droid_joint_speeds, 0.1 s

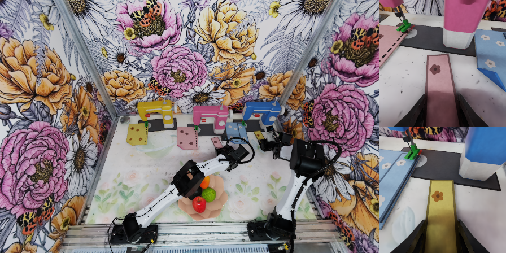R joints -21 123 60 21 -23 -19, 496 -415 13, 79 13 -60, 16 -99 0, 49. L joints -57 161 136 -33 -52 -52, 443 -135 13, 83 16 -53, 19 -98 0, 51. Camera -136 68 912, 64 -2 -76, -2 -100 0

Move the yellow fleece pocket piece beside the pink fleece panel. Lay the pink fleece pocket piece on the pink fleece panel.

[0.00, -0.06, 0.01, -0.07, -0.02, 0.00, 0.58, 0.00, -0.04, -0.02, 0.00, -0.02, 0.01, 0.56]
